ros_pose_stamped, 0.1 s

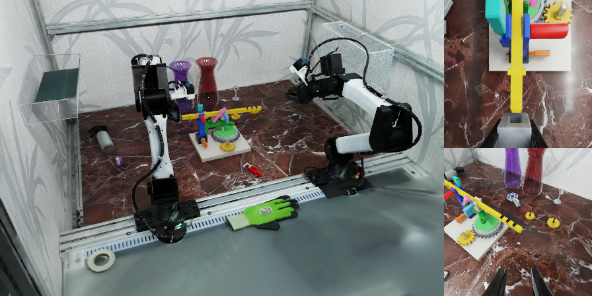R 245 -224 220, 72 52 -46, 59 -81 0, 25. L 340 188 146, 3 -42 -90, -100 -2 -2, 26. Camera -805 397 861, 76 -26 -60, -32 -95 0
right_pose: {position: {x: 0.2448, y: -0.2238, z: 0.2196}, orientation: {x: -0.813, y: -0.264, z: -0.493, w: 0.161}}
right_gripper: {position: 0.0253}
left_pose: {position: {x: 0.3402, y: 0.1881, z: 0.1462}, orientation: {x: 0.696, y: -0.684, z: 0.164, w: 0.144}}
left_gripper: {position: 0.0259}

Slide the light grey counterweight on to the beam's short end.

right_pose: {position: {x: 0.2450, y: -0.2240, z: 0.2195}, orientation: {x: -0.813, y: -0.263, z: -0.494, w: 0.160}}
right_gripper: {position: 0.0263}
left_pose: {position: {x: 0.3396, y: 0.1859, z: 0.1470}, orientation: {x: 0.694, y: -0.684, z: 0.168, w: 0.149}}
left_gripper: {position: 0.0000}
